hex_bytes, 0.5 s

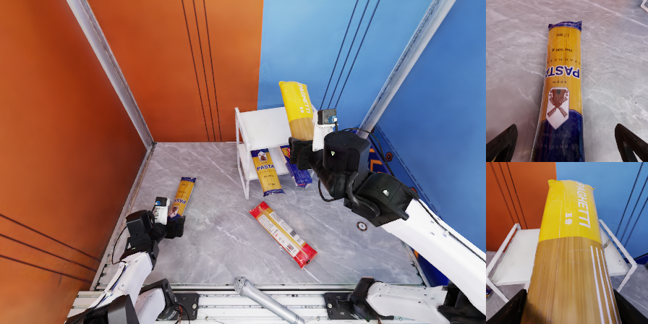R 172 372 396, -12 24 96, 99 0 12, 78. L -286 727 333, 9 62 78, 99 -1 -11, 96. Camera 792, 0 76 65, 100 1 0

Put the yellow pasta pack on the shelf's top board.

81A80883B7F280180D9E180080080080080080001F
